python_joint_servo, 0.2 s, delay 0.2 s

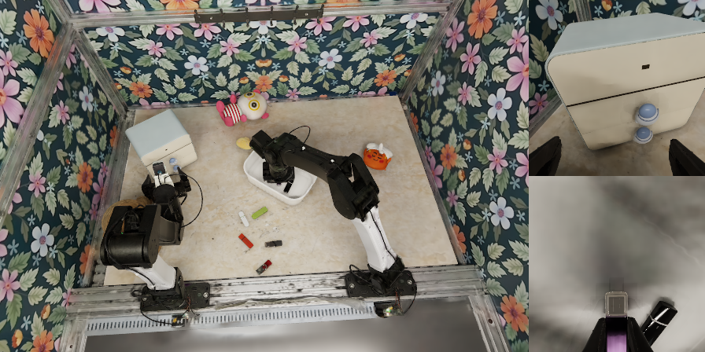R joints 40 129 104 -59 8 42, 367 -29 30, 15 -5 -99, -4 -100 4, 16. L joints -1 93 14 65 -18 -1, 371 351 101, 93 29 -23, 28 -96 -8, 92. Camera -151 41 994, 49 -2 -87, -6 -100 -1
right.servo_j([0.704, 2.245, 1.824, -1.029, 0.142, 0.738])
right.gripper.move(0.016)
left.servo_j([-0.009, 1.624, 0.252, 1.141, -0.314, -0.016])
left.gripper.move(0.092)

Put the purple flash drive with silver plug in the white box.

right.servo_j([0.705, 2.250, 1.825, -1.012, 0.116, 0.733])
right.gripper.move(0.000)
